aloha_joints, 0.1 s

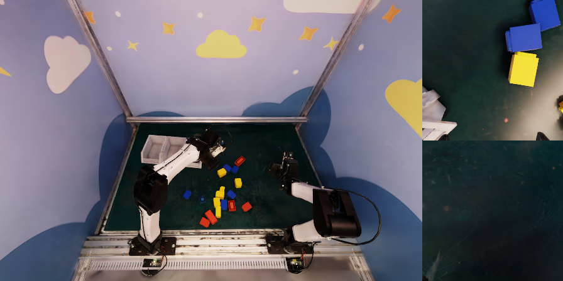R joints -2 86 29 20 10 8, 369 -350 63, 76 -20 -62, -27 -96 -2, 97. L joints -34 111 94 -52 3 17, 362 41 132, 26 -24 -94, -78 -63 -5, 64. Camera -113 48 908, 63 -1 -78, -1 -100 0
[-0.594, 1.933, 1.642, -0.910, 0.061, 0.288, 0.65, -0.042, 1.503, 0.509, 0.346, 0.168, 0.147, 0.99]

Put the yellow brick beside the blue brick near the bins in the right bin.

[-0.604, 1.974, 1.705, -0.974, 0.105, 0.324, 0.66, -0.042, 1.503, 0.509, 0.346, 0.168, 0.147, 0.99]
